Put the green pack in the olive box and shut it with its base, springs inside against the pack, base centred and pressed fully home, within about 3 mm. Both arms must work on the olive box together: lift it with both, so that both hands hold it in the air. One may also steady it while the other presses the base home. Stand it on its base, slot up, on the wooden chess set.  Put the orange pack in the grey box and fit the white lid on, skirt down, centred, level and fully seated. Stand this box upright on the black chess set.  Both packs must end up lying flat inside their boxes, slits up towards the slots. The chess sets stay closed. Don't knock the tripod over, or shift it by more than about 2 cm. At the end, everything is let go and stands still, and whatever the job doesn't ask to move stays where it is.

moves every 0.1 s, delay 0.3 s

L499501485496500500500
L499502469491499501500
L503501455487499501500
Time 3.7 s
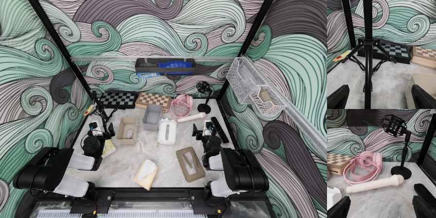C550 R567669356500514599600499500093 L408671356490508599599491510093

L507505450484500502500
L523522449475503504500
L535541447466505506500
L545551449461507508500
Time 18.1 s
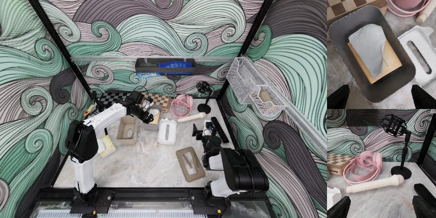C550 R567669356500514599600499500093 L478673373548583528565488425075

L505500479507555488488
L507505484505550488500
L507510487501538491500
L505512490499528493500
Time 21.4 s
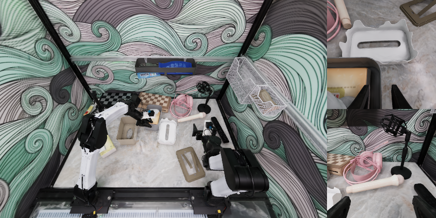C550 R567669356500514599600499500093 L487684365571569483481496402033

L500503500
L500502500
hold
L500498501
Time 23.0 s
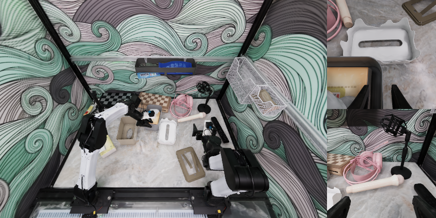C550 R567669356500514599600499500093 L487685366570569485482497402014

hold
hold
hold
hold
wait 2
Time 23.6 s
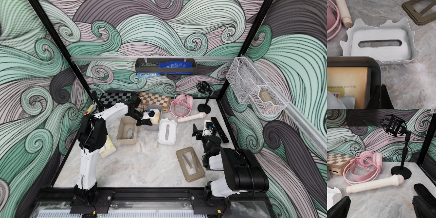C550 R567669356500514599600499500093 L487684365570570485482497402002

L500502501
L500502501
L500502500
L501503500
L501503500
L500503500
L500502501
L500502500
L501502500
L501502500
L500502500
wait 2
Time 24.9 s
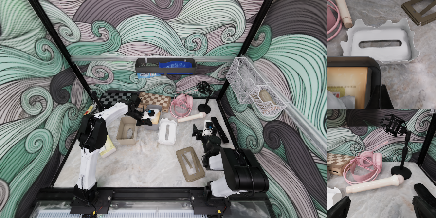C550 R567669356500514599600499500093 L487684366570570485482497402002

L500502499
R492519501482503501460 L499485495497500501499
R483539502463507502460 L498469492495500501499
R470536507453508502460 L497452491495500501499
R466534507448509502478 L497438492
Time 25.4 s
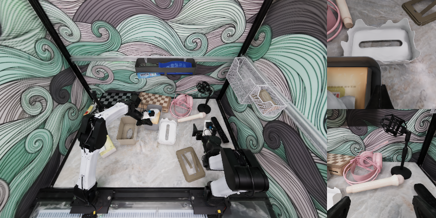C550 R565671357500521598600500500064 L487684366570570484482496402002

R466541503442511501487 L500430499502499499499
R464543497438511500500 L502429504505498498499
R462543496436510499500 L507436514509487496499
R462540492437510499500 L510444522512477494499
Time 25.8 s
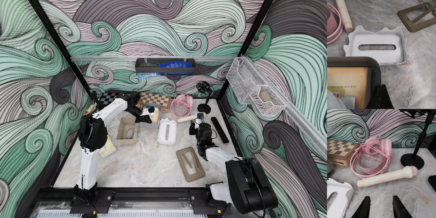C550 R551672366500554584600503498032 L487668366570570483483494402002

R467534490442509499500 L507452524513469492499
R471528487448508499500 L506441531519465489499
R480522485461506499500 L492433542523466486499
R485515487472504499500 L478431552525468483499
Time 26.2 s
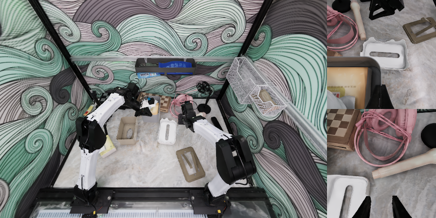C550 R536678376502588548600503491032 L488662368571570497503492400002

R493511482481502499500 L462438558523469482499
R497507483488501499500 L449447561520468483499
R499505484492501499500 L448454560517465486499
R499503488494500499500 L456455555516464489499
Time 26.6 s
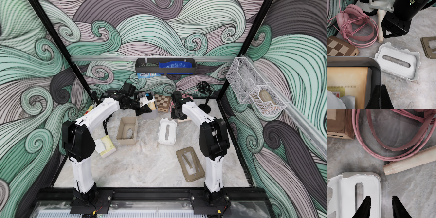C550 R531682378503596527599501487032 L484654376575563521528498404002

R498503491495500499500 L472460548512462494499
R498502493496500499500 L483464542509460497499
R497502495 L494470538506461500499
R498502497 L501476535504462502499
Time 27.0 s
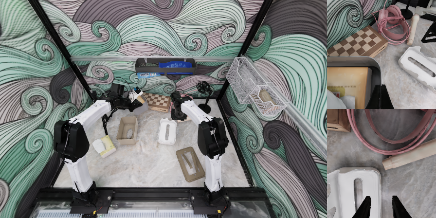C550 R532683375504597522599499486032 L467658391567559545560493420002

R499502499 L505475532506470502499
L503477527506477502499
L495475519508484501499
L491472516509488501499
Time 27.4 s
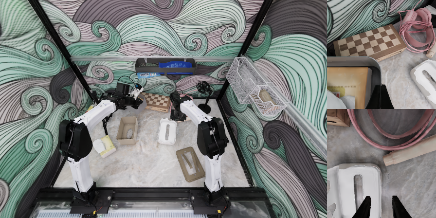C550 R531683374504598520599498486032 L470659397548564559581492442002

L491468514511492500499
L493467513512494500499
L494465514512495500499
L495465514512495500499
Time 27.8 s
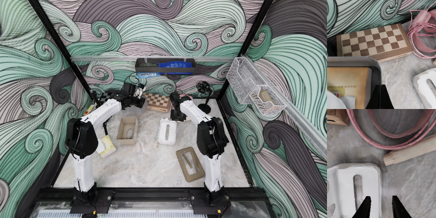C550 R531684374504598519599498486032 L470661398542567561586491450002

L496466513512496500499
L497472510510497499499
L498480505507499499499
L499484501505500499499
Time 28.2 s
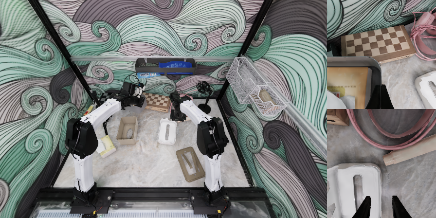C550 R531683374504598519599498486032 L469658401539565565588494453002

L500486499504500499499
L500489498
L500493498
L500501498
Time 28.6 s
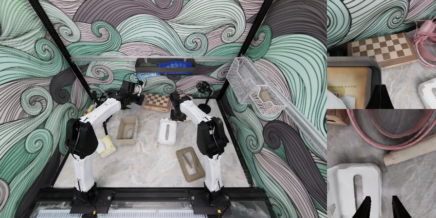C550 R531683374504598519599498486032 L468654403538561569589496454002

L500508498
L500511498497501501499
L501510498497501501499
L501508499
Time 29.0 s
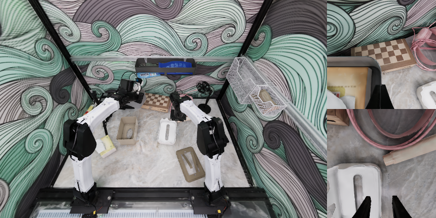C550 R531683374504598519599498486032 L468650403539558571589497454002

L501507499
L501507499
L501507499
L500507499
L500506500
L500505500
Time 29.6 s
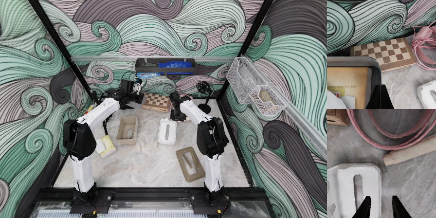C550 R531683374504598520599498486032 L468651402539559571589497454002

L500504501
L500504501
L501504501
L501503501
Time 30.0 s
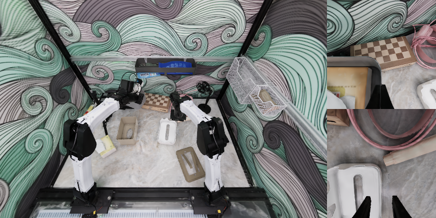C550 R531683374504598520599498486032 L468652402538560570589497454002

L501503501
hold
hold
hold
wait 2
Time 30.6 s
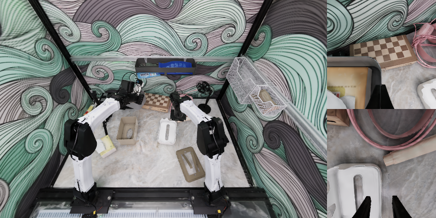C550 R531683374504598520599498486032 L468653402538561569589497454002

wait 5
R500514503501500501500 L488501507501503500499
R499528507503501502500 L475503513501506500499
R499541505 L463505520501506500499
R500548501499501500500 L452506527502503500499
R500542499 L453503531503498500499
R501535498498501500500 L460501531503496500499
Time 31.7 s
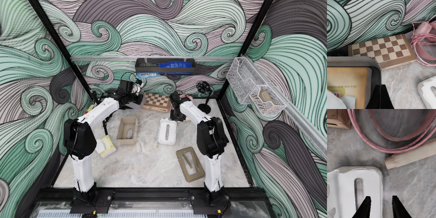C550 R530690375504598522599499486032 L461655406541561567587496451002

R502523497 L467499533504491499499
R502514498 L469499535504487499499
R502510497 L471502535503481499499
R502510495 L470503537503475498499
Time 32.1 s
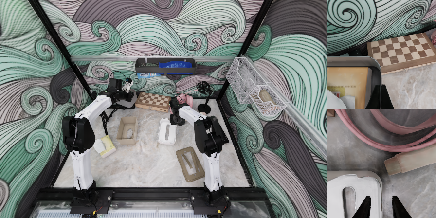C550 R530698375504598521599499486032 L447658415536561571590497456002

R503510494 L472507534502474499499
R503510493 L473511530500474499499
R502509494497500500467 L478516525499477500499
R501506496498500500467 L482521520497480500499
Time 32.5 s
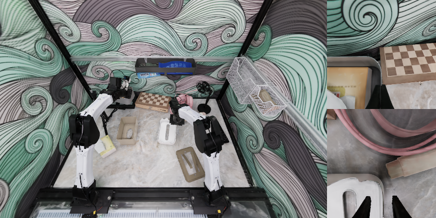C550 R530698376503597522599500486032 L441661425525559577596497471002

R500503498499500500487 L486522513496485500499
R499503498 L489520509496489500499
R499502498 L493517504496492500499
R500502498 L495513502497494500499
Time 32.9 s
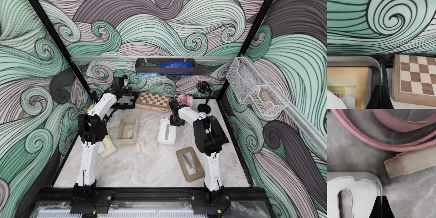C550 R531700375504598521599499486002 L436667434512559580599497488002

R501502498 L495507500499496501499
R500502498 L496503499499496501499
R500502498 L496501499500496501499
R500502498 L496500499500497501499
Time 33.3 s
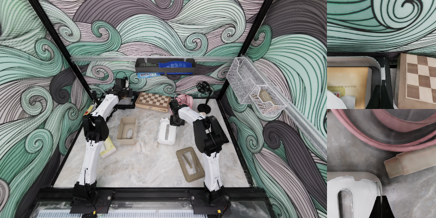C550 R531700375504598521599499485002 L435672435509561579600496492002

R501502499 L496501499500497501499
R501502499 L497501499500497501499
R500502499 L497500499500497500499
R500502499 L498499499
R500502499
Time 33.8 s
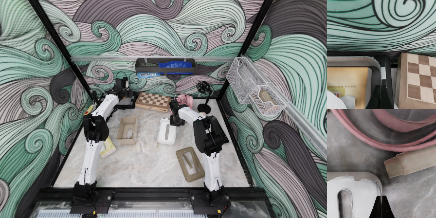C550 R531700375504598521599499485002 L435672435508561579600497493002

R501502499 L500498499
R501502499 L501498499
R500502499 L501498499
R500502499 L501498499
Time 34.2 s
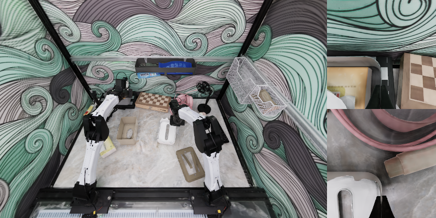C550 R531700375504598521599499485002 L434673435506561579600498494002

R500502499 L501498499
R501502499 L501498499
R501502499 L501499499500500500523
R500502499 L500500500500500500523
R500502499 L500501500500501501517
R500502498 L500502499499501501500
R500502499 L500495498
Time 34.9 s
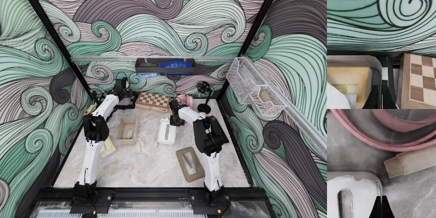C550 R531700375504598521599499485002 L434673435506561579600497495023

R500502499 L500489496
R501502499 L500481495
R501502499 L500479494
R500502499 L500473490500501502500
